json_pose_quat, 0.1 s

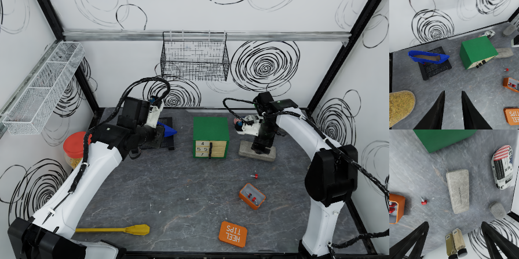R 422 -220 145, 22 -8 -97, 90 -36 23, 92. L 356 177 285, 66 -24 -71, -34 -94 0, 30. Camera -117 58 861, 64 -1 -76, 0 -100 1
{"right": {"position": [0.422, -0.220, 0.145], "rotation": [0.095, 0.823, 0.556, 0.070], "gripper": 0.092}, "left": {"position": [0.356, 0.177, 0.285], "rotation": [0.067, 0.911, -0.160, 0.374], "gripper": 0.030}}

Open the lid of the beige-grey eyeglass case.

{"right": {"position": [0.432, -0.247, 0.115], "rotation": [-0.001, 0.779, 0.628, -0.006], "gripper": 0.093}, "left": {"position": [0.356, 0.176, 0.285], "rotation": [0.067, 0.911, -0.161, 0.373]}}
